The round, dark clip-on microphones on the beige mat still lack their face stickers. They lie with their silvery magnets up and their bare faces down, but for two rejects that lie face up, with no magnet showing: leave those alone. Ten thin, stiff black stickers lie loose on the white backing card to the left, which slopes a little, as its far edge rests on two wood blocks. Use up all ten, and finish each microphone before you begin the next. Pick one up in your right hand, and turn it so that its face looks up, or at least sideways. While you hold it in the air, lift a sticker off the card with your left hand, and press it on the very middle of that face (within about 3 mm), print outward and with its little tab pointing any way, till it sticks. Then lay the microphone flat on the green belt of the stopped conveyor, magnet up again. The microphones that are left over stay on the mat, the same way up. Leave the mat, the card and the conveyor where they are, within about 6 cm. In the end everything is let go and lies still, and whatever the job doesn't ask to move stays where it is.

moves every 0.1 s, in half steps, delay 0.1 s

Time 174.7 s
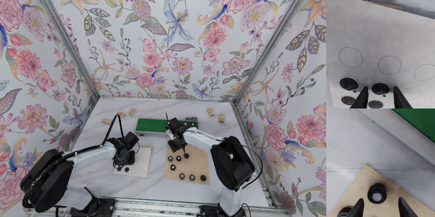C549 R515698345489598516586501551048 L447702322500600509599498513037

R492514498 L500504500
R494516496 L500506500
R494516496498496498500 L500506500
R494516496 L500506500
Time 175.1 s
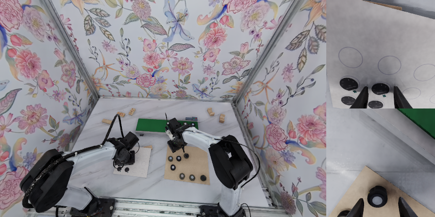C549 R515699346490598515586501551048 L447702322500600509599498513037

R494514496 L500506500
R492510498 L500506500
R492508498 L500506500
R492508498 L500506500
R492506498 L500506500
R494506498 L500504500
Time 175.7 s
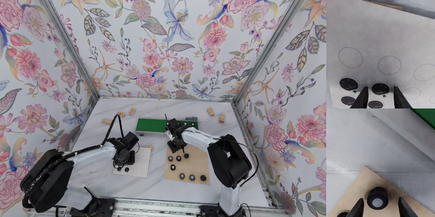C549 R515700345490598514586501552048 L447702323500600509599498513037

R496504500 L500506500
L500506500
L500504500
L500504500
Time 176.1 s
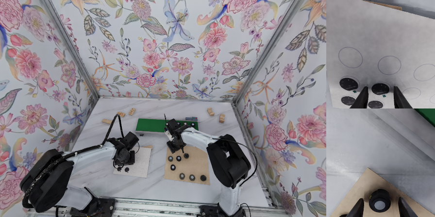C549 R514701345490598515585501553048 L447702323500600509599498513037

L500504500
L500506500
L500506500
L500504500
L500504500
L500506500
R502502498498500498474 L500504500
R502502498498500498474 L500504500
R502502498498500498486 L500506500
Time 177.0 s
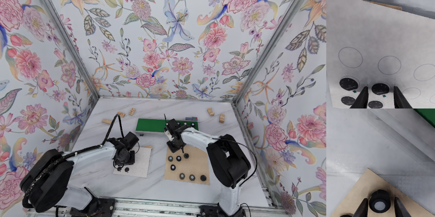C549 R514701346490598515585501553032 L447702323500600509599498513037

R500500498498500500495 L500504500
R500500498498500500495 L500504500
R500500498498500500495 L500506500
R502490498498500498505 L500504500
R502480498 L500506500
R500470498496504508500 L500506500
R496460500495506518500 L500504500
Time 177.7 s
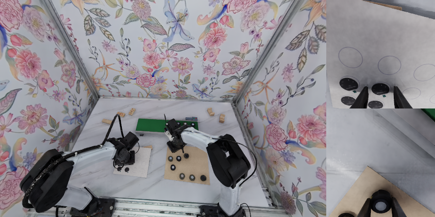C549 R514700345491599513585501553028 L447702323500600509599498513037

R494446502494510534500 L500504500
R490430505495514544500 L500506500
R488410505497516554500 L500504500
R484402497497516556500 L500504500
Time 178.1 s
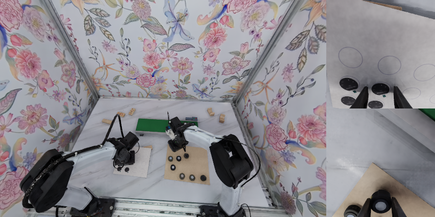C549 R514696345476597509586517548028 L447702323500600509599498513037

R477406485496516558500 L500506500500500500483
R473410482494514559500 L500506500500500500483
R469410480494514560500 L496506496498500504491
R467408484496514562500 L492506495
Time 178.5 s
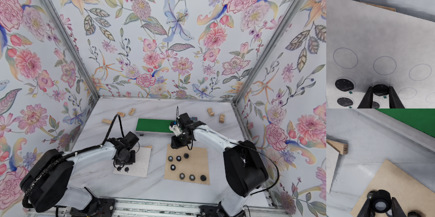C549 R512687342457590507583537542028 L448702323502600509599496513024

R465404484498514564500 L492506496
R465402484498514564500 L490506497
R465400484498514564500 L492504496498498504506
R463398486498514564500 L492504495
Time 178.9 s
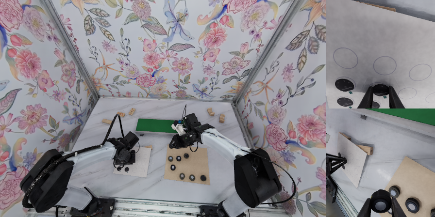C549 R509678338436576507574559532028 L448702323502600509599496513024

R463398486500512564500 L492498495
R463396486500512566500 L492492495
R465394484500512566500 L492480493
R467392484498512566500 L491470491
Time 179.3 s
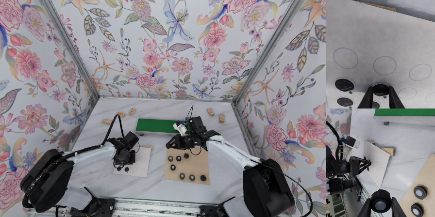C549 R504669334419558509559578523028 L448702323502600509599496513023

R465388486500510566500 L493456490498500496500
R465386486500510566500 L496442494499502484500
R469390486500510564500 L508424502504506466500
R469390482500508564500 L516414505507508453500
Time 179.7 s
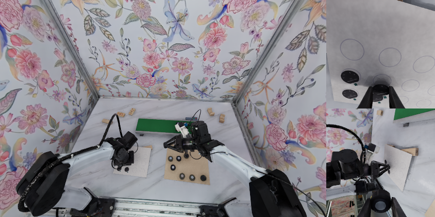C549 R500661331407534514535593509028 L447698322507599508599492515023

R473394486500510564500 L528406500507512447500
R479396489500510564500 L536400496505516446500
R486402493500512562500 L546396493505518446500
R490410497500512560500 L552388499507518445500
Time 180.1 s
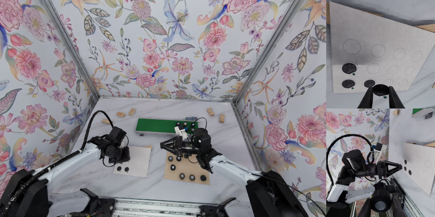C549 R496656328403515517515599499028 L448688322528596510595471513023

R496422500503512548500 L546404501509516455500
R502426500507512542500 L548402503509516455500
R504424500508512540500 L552398503509516453500
R506436498510510531500 L544406505510514459500
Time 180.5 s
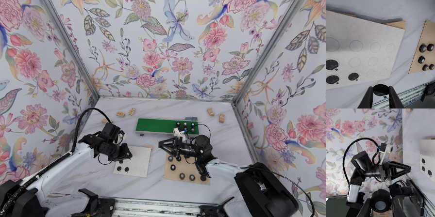C549 R494652327402497521495599491028 L454677322549587509587451508023

R506446498511508523500 L551396507513514455500
R508448498513508517500 L555390507513514451500
R508454498515508513500 L548400505513512457500
R508458496515506511500 L553392509513512453500
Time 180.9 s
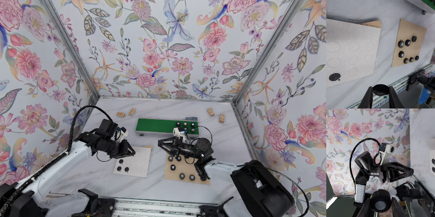C549 R494650327403493523490599489028 L460670323562578507578438505023

R508458496515506511500 L559386512515512447500
R508458494515506511500 L551394515515510453500
R508458494517506511500 L557390517515512451500
R508458494517506511500 L557390517513512451500
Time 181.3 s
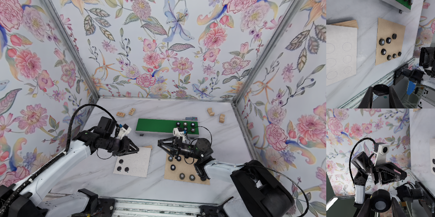C549 R493650327403493523490599489028 L466661323576565505565424502023

R510456493517506511500 L557392517513512451500
R510458493517504511500 L555400515509512451500
R508460494517504509500 L551410509509512453500
R506470498512502507500 L546416505507512455500
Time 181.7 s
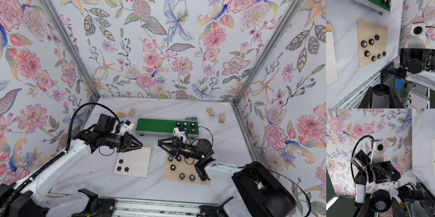C549 R494648327403490524488599492028 L472654326585552504552415501023

R504482498508502505500 L540426502508512461500
R502494500 L534438498504512462500
L530448496502512462500
L528450494502512460500
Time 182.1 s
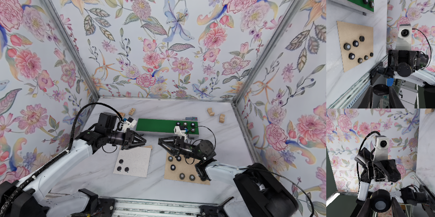C549 R494644327404485524484599498028 L477649327593537502537407502023

R500506502 L524448495506512466500
R500506502 L524446495506512464500
R498506502 L524444497506512464500
R498506502 L520452493506512470500
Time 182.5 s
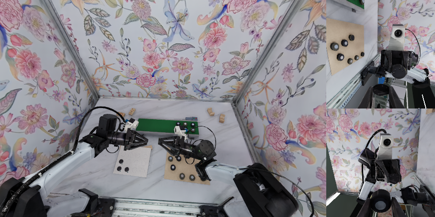C549 R495644327404485524484599498028 L479648327596527500527404506023

R500506502 L518452493511510477500
R500506502 L514448493513510483500
R498506502 L509454491513508487500
R498506502 L505460492513508489500
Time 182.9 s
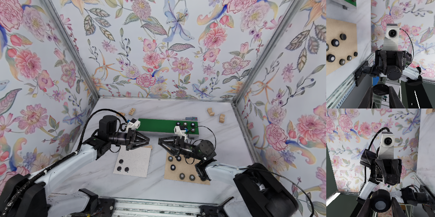C549 R494644327404485524484599498028 L481646328598519499519402507023

R500506502 L505464492513508491500
L505466490511508491500
L504470492512506493500
L502472494510504493500
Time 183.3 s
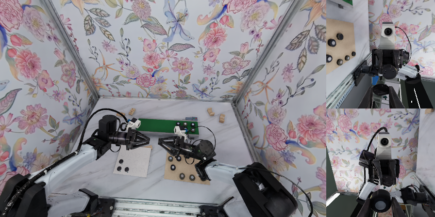C549 R494644327404486524484599497028 L482645327598517497517402505023

L500478498508502496500
L500482500506502498500
L500488502
L500492502
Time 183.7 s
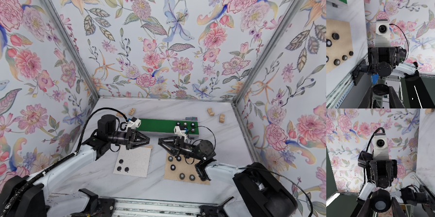C549 R494644327404486524484599497028 L482642326599515496515401502023

hold
hold
hold
hold
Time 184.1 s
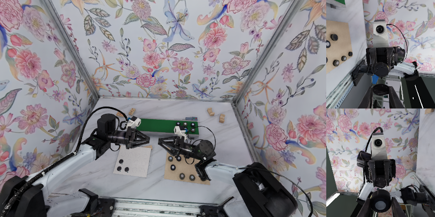C549 R494644327404486524485599497028 L482642326599515496515401501023

hold
hold
hold
L512500501
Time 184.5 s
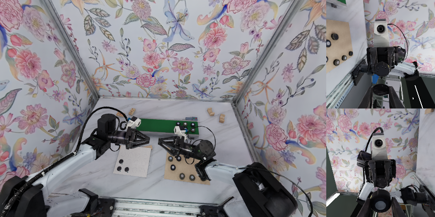C549 R494644327404486524485599497028 L482642326599516495516401502023

L520500501
L522500501
L523500509
L521502513502494500500
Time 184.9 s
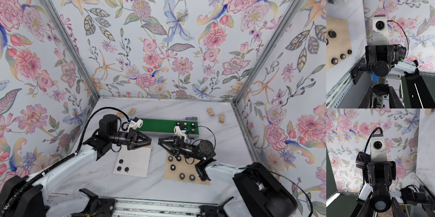C549 R494644327404486524485599497028 L484642324599516493516401502023

L521504515500494500500
L517506515500494500500
L519510517500494500500
L521510515500494500500
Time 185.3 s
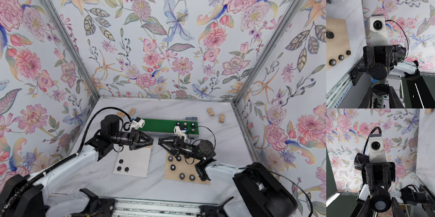C549 R494645327404486524485599497028 L486641324599515494515401501023

L517510515500494500500
L511510515498494500500
L507508516498494500500
L507510514498494500500
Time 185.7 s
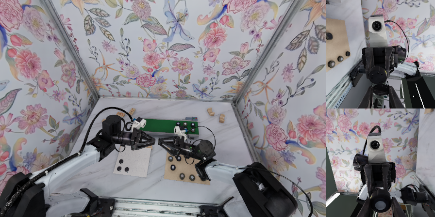C549 R494645327404486524485599497028 L488641324599515494515401500023

L505510514
L505510514
L505510510
L502508506
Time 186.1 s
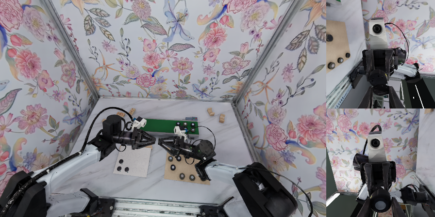C549 R494645327404486524485599497028 L488642326599515495515401501023

L500506502
L500506500
L500506498
L498508496
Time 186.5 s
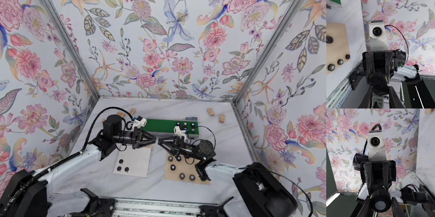C549 R494645327404486524485599497028 L489642327599515496515401501023

L498508496
L498506496
L500504496
hold
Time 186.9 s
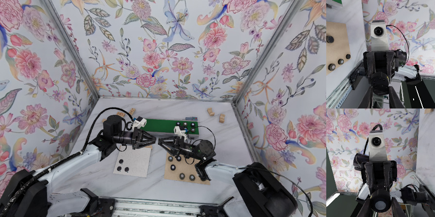C549 R494645327404486524485599497028 L489642326599515496515401501023

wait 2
L500502500
L502502500
L504502500
L508502500
L510502501
L510504503
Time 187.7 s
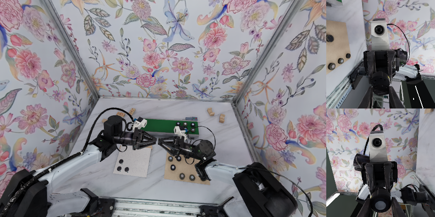C549 R494645327404486524485599497028 L490643326599515496516401502023

L514504503
L516502501
L520502503
L524502503
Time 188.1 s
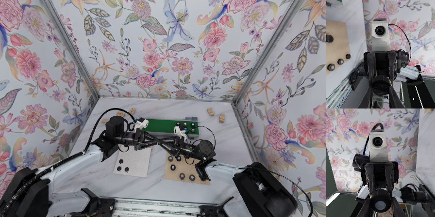C549 R494645327404486524485599497028 L491643326599516496516401502023

L518502503
R498496500 L514500499
R494496496 L506496498
R494496496 L500496496
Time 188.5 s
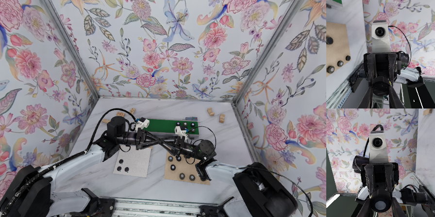C549 R495645327404486525485599496028 L492644327599516497516401502023

R494496496 L498496496
R494496496 L496496496
R496496496 L496496494
R496496496 L498496494
R496496496 L498496494500502500520
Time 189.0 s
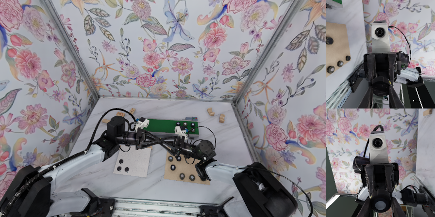C549 R495645327404486526485599496028 L492644327599516497516401502023

R498496496 L498496494500502500520
R498496496 L498494494502504500513
R504496506 L500494494
R507496510 L500494494
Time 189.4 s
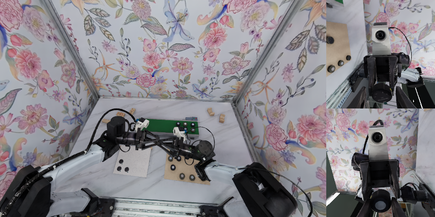C549 R494645326404486523485599496028 L492644327599516497516401503043

R507496510 L500492498
R506496508 L498490498
R504496506 L496490500
R504498506 L488490503
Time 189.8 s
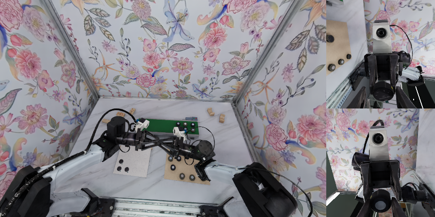C549 R494645326404486523485599496028 L492644326599516496516401502043

R502498504 L484490505
L486492505
L484494507
L482494507
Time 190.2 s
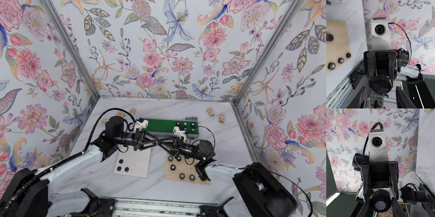C549 R494645326404486523485599496028 L490643325599516495516401501043

L480496507
L482494507
L484496505
L488498505
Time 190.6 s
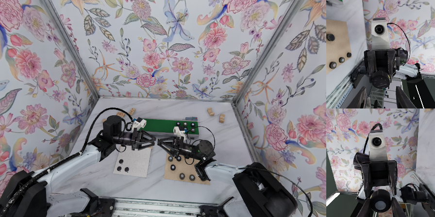C549 R494645326404486523485599496028 L488643325599516495516401501043

L492498504
L496498506
L496498506
L496498506
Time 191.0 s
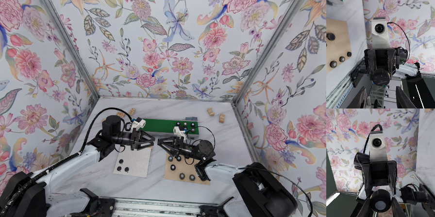C549 R494645326404486524485599497028 L487643325599516495516401501043

L496498506
L498498506
L498498504
L500498504
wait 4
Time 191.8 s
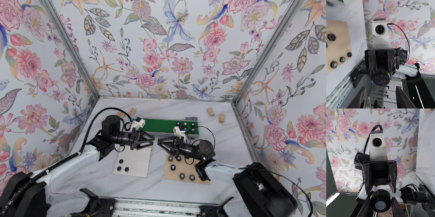C549 R494645326404486524485599497028 L487642326599516495516401501043

hold
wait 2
R504500500503498490500 L496502500502498508493
R508502502509498481500 L492502500505496514493
R516506507516496469500 L482508499508494526500
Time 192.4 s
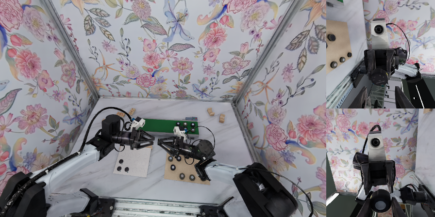C549 R494645327404489524488599498028 L487642326598517495517402500037

R521514509519494457500 L472516498510490533500
R521532519515492447500 L457532493511488541500
R519548523511490443500 L449548487507488546500
R520566535504490440500 L439568482503488548500
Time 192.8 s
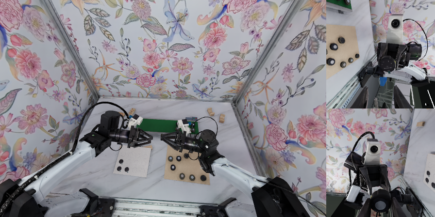C549 R498641333403503525507599513028 L483641326595531501531405494037

R522580539500490438500 L435578478501488550500
R523586547498490436500 L430586474501488550500
R523594553494490436500 L428588470501490550500
R520584531491492452500 L444572475500492538500
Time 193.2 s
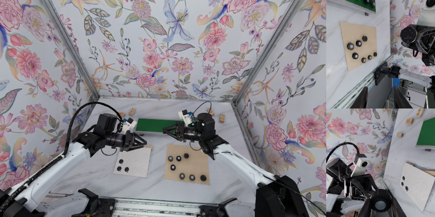C549 R501645344408528526534592520028 L474650324586550507550414494037

R522580529489492453500 L444582471496492538500
R522576533489494451500 L442596467493492543500
R516556531492494460500 L450584473492492537500
R518560537491496458500 L446586473492492539500
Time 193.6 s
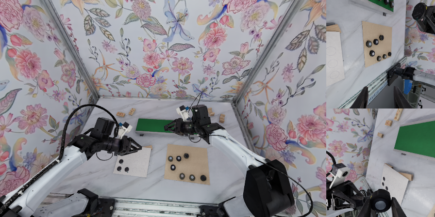C549 R503652351415546525551584521028 L468656322579561510561421495037

R522568539489496455500 L442592471492490541500
R518558531490496463500 L450580473492492535500
R518564533489496459500 L446586471490492537500
R520568533487496455500 L444590471490492539500
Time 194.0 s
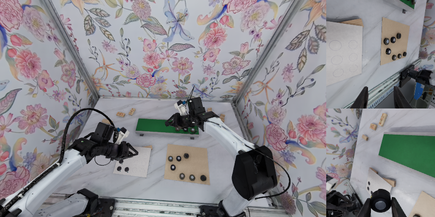C549 R504657361425561525566572523028 L463665319569571511572431498037

R514556529488496463500 L450580471492492535500
R516564531487496459500 L448586469490492537500
R518572527485496455500 L446590471492492541500
R509560519486494463500 L454580473492494535500
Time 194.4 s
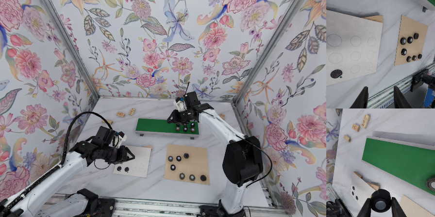C549 R507662370438574526578558523028 L457674317558580512581441502037

R509570519485494459500 L454586473492494537500
R511578519483494453500 L452590477492492541500
R507566514486494463500 L461580478492494535500
R509576511485494459500 L463578480492492537500
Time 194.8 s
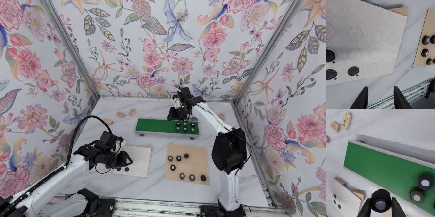C549 R508669381455585527589539525028 L451685314544589510590456505037

R514580501483496459500 L465568486494490536500
R510570507486496463500 L467564486494490534500
R510572497486496461500 L467558486494488536500
R511568489486496461500 L469552488494488536500
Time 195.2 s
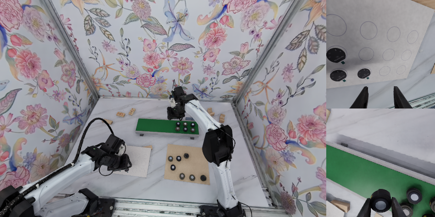C549 R509676386468591526593525526028 L450691314533594510594466506037

R509562485486496463500 L471546488494490534500
R507554480486496471500 L471538488494490528500
R509550477486498475500 L473530492498488530500
R511548475487498477500 L478524493498490530500
